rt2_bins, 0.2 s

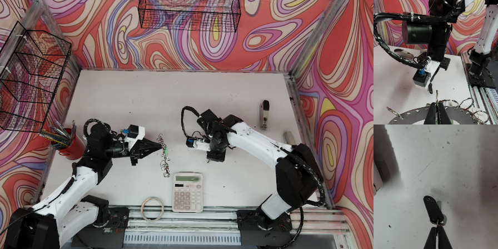R 232 -117 82, 5 5 -100, 98 -19 4, 2. L 199 89 220, 12 -99 -9, -99 -13 10, 1. Camera -123 -5 932, 50 0 -87, 1 -100 1

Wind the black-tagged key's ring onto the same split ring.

0 127 128 142 136 122 112 255 128 127 128 128 137 128 255
